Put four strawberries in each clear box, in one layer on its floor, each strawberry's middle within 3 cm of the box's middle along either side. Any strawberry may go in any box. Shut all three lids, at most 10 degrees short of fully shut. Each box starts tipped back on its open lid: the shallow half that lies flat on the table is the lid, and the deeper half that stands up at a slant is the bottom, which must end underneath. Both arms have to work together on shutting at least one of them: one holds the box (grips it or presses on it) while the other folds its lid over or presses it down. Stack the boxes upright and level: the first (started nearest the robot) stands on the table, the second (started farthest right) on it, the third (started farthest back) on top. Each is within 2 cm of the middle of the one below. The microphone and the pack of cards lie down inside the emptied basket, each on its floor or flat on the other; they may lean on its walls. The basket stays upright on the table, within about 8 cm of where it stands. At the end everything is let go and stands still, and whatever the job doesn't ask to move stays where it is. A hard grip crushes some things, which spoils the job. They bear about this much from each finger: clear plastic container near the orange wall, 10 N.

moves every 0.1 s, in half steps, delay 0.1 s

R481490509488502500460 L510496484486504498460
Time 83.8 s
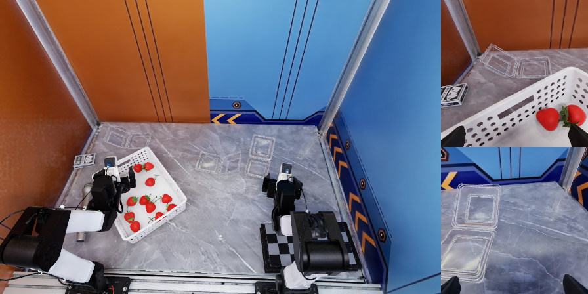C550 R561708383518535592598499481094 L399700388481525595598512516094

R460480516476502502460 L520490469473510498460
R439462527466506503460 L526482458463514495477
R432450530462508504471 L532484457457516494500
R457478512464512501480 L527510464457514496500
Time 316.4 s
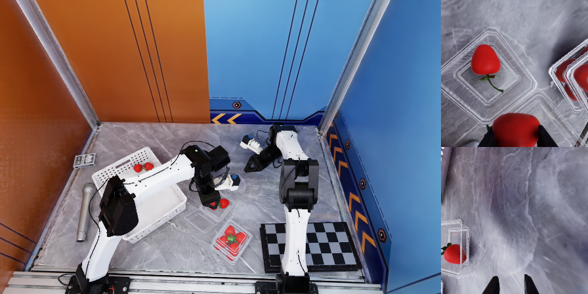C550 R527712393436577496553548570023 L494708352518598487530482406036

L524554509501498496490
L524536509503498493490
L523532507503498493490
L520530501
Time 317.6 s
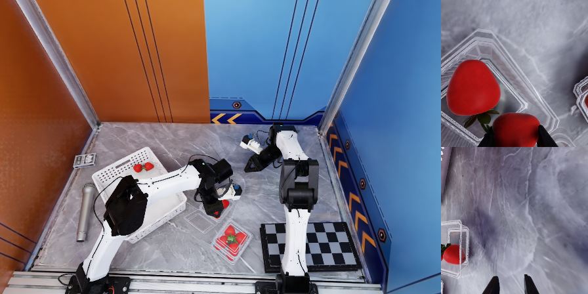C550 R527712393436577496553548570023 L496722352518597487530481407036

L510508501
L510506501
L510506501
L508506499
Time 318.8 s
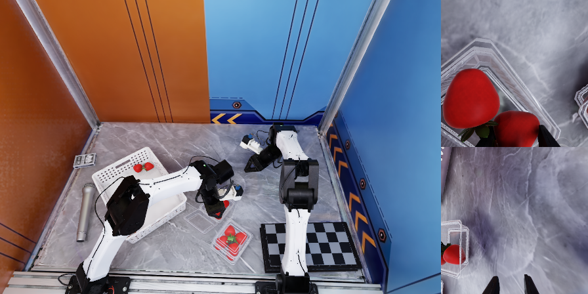C550 R527712393436577496553548570023 L498724352519597487531481407042

hold
L500496500
L500496500
L500496502
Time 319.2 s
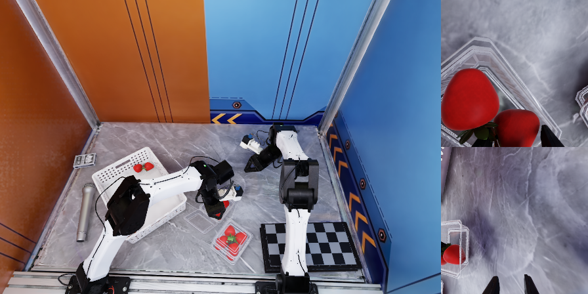C550 R527712393436577496553548570023 L498724352519597487531481407044

L500496502
L501496504
L497478507
L493460509
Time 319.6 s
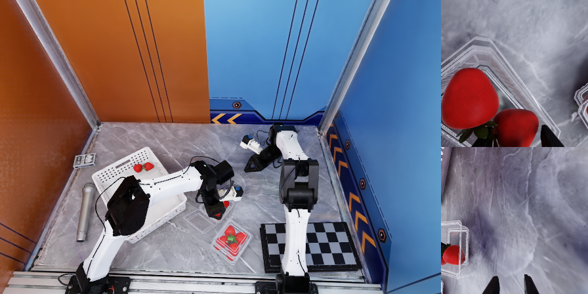C550 R527712393436577496553548570023 L498724352519597486531481407044

L491434509504496499500
L489418508506492501500
L477388509512484500500
L468360515516478500500
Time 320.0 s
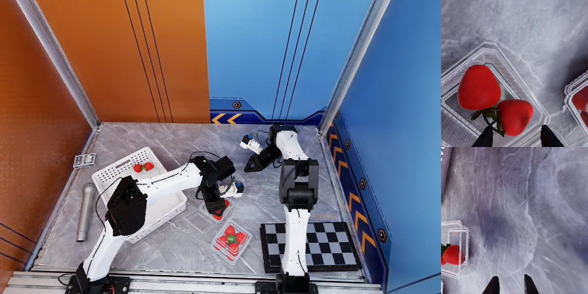C550 R527712393436577496553548570023 L498717353518598488532482407044

L445374526520476499500
L427396539524474498500
L408432548522472501500
L425464539517478504500
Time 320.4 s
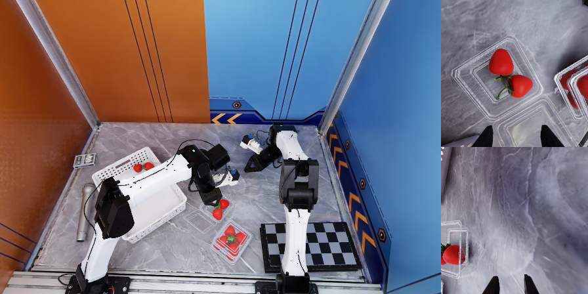C550 R527712393436577496553548570023 L492701356519598497541489410044

L431480542516480502500
L434484544518482499500
L420480550520480497500
L438470548521482493500
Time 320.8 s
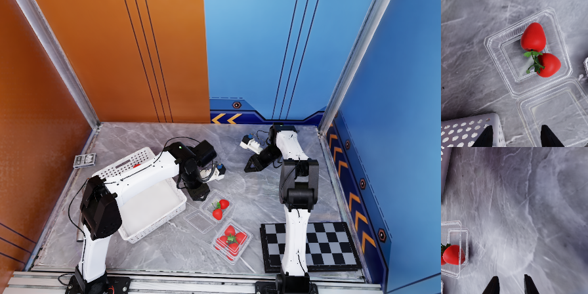C550 R527712393436577496553548570023 L480702360515599503550495414044

L441468551523482493500
L439472551525484494500
L425478555526482496500
L438476548521486495500
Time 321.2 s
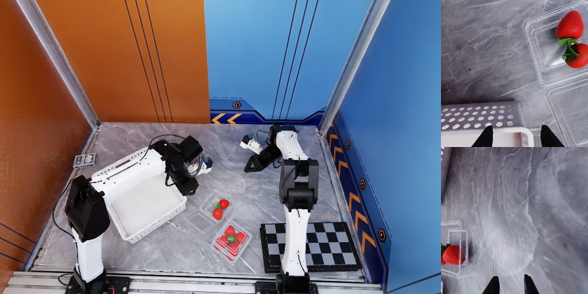C550 R527712393436577496553548570023 L470701366514599510559500419044

L439474549523486495500
L437474552526486496500
L423476554526484496500
L438474548524488497500
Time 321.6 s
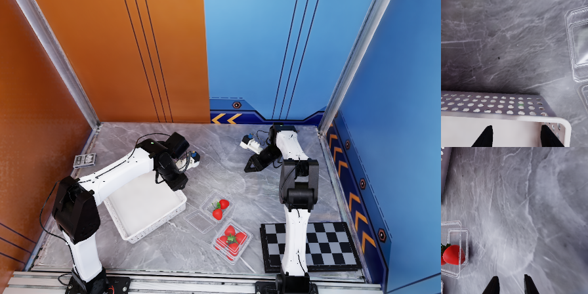C550 R527712393436577496553548570023 L460701372512598517566505425044

L438474548524488497500
L437474550526488498500
L421476554526484498500
L434474546524488498500
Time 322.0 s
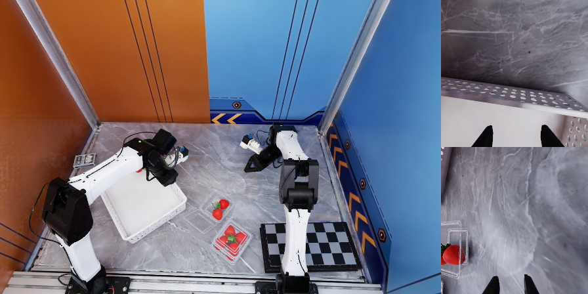C550 R527712393436577496553548570023 L450701378511597524572509431044

L436474548524488498500
L434474548526488500500
L421476554526484500500
L434474544524486500500
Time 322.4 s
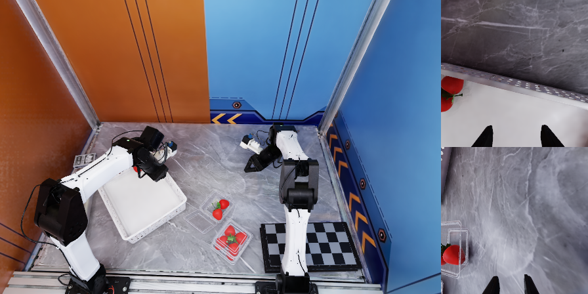C550 R527712393436577496553548570023 L439701384508595530577513438044

L436474548526486500500
L434476548528486500500
L421478556529482502500
L434476548527486502500
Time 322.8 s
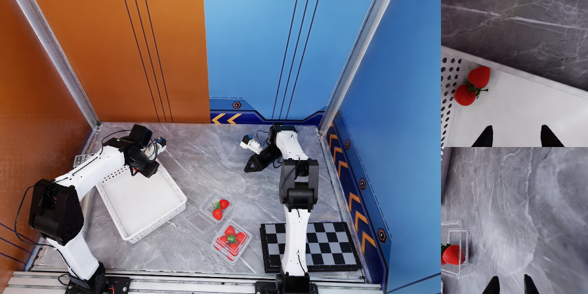C550 R527712393436577496553548570023 L429702390504593536582517446044

L454494547524492500500
L470514543520496501500
L474526542516498502500
L474530542514498502500
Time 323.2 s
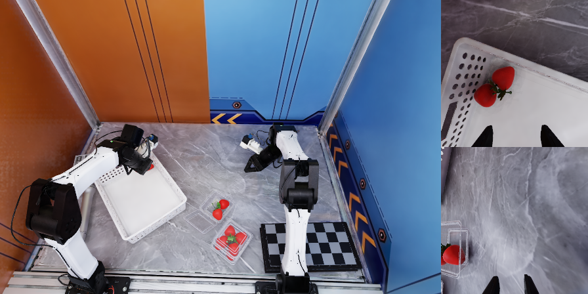C550 R527712393436577496553548570023 L423703395502590543585521451044

L479526535512498500500
L484524527510498501500
L489518524510500501500
L491516524510500501500
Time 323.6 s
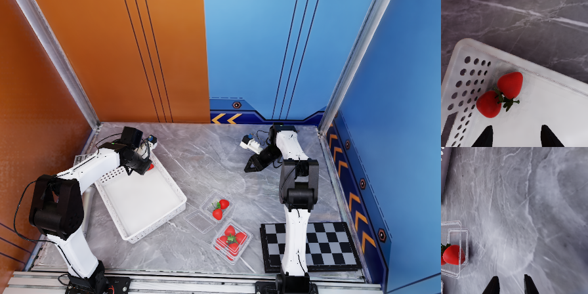C550 R527712393436577496553548570023 L421708398501590544585522453044

L491518520508500501500
L490518518506500501500
L490518518506500501500
L490518516506500501500
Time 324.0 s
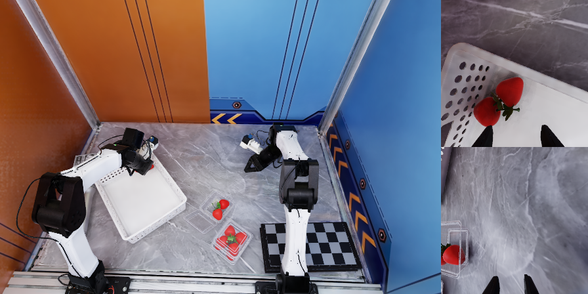C550 R527712393436577496553548570023 L421711400501589545585522453044

L488514514508500501500
L488508512508500501500
L488504512506500501500
L490500512506498501500
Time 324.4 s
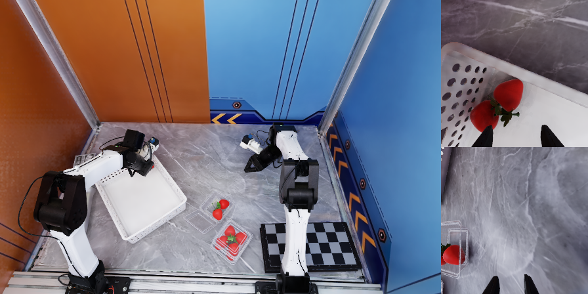C550 R527712393436577496553548570023 L421713400501589545585523453044

L489500510506498501500
L490498512506498501500
L490496512506500501500
L491498509
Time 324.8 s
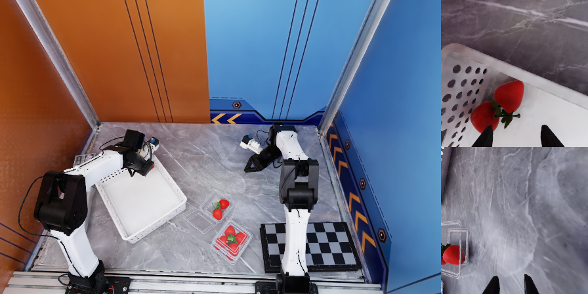C550 R527712393436577496553548570023 L421713401501589546585523453044

L493500505
L496502501
hold
hold
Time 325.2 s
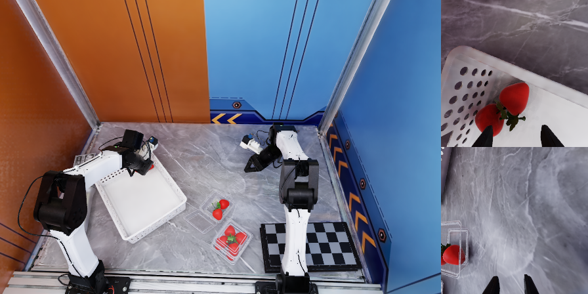C550 R527712393436577496553548570023 L420713402501588547585524453044

hold
hold
L499512506502498500507
L496524515502498500507
L497538521
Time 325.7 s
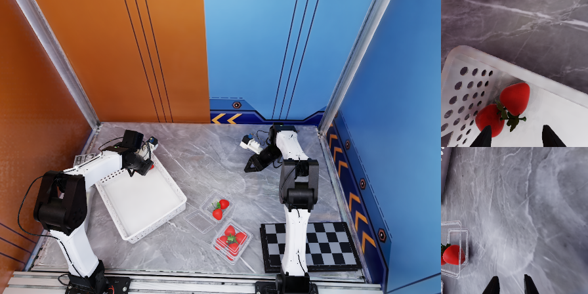C550 R527712393436577496553548570023 L420714402501588548585525453048

L498542525
L499538522
L501528520
L503512518
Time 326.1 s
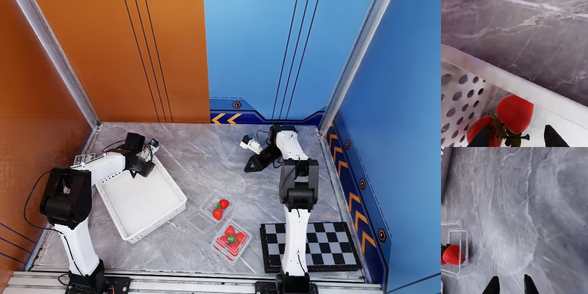C550 R527712393436577496553548570023 L419720405500588547585524454050

L502508516
L504510516
L504514516
L502516516
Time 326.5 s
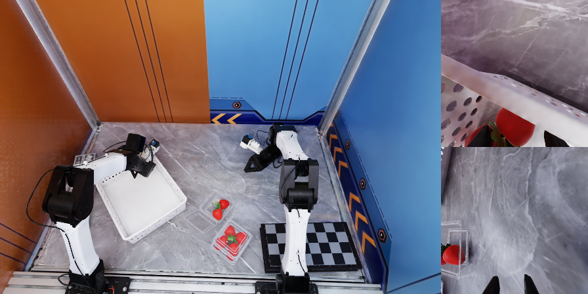C550 R527712393436577496553548570023 L419723406500588548585525454050

L503514518
L502506516
L504500514
L504496514
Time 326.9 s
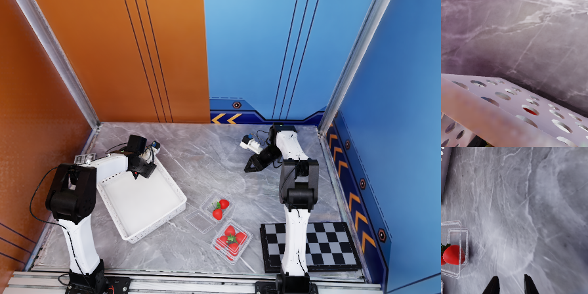C550 R527712393436577496553548570023 L419726407500588547585525454050

L504494514
L504494512
L504494512
L503494510
L503496508
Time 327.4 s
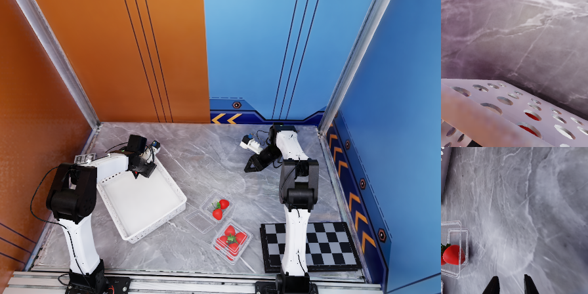C550 R527712393436577496553548570023 L419725408500588548585525454050

L503498504
hold
hold
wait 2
L500500500500500498478
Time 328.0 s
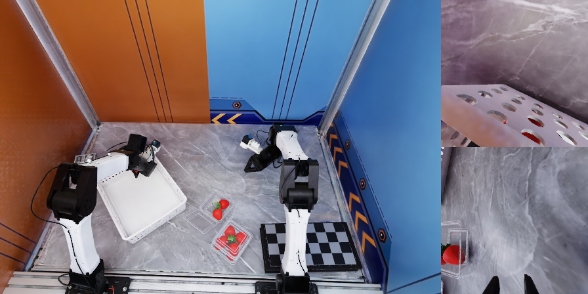C550 R527712393436577496553548570023 L419725408500588548585525454050

L500500500500500500478
L500500500500500500488
L502500500500500500495
L502500500500500500495
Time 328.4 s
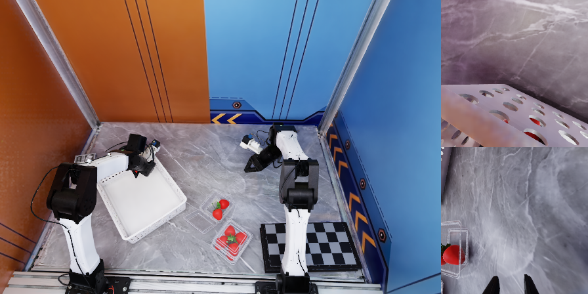C550 R527712393436577496553548570023 L419725408500588548585525454034

L502500500500500500495
L501482490500502500505
L501466482
L501436478498496498500
L500406474495492497500
L502364475495486495500
L504340473495482493500
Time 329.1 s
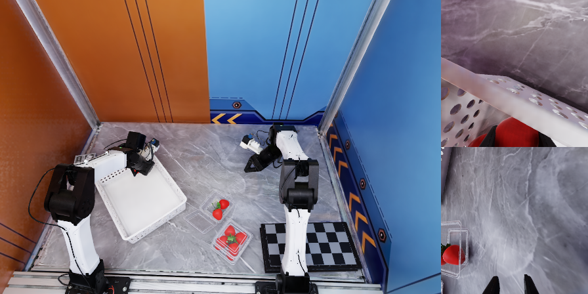C550 R527712393436577496553548570023 L418719407500589546586524455034

L533356451488474490500
L558384427482468487500
L580440411476468487500
L580476409476466487500
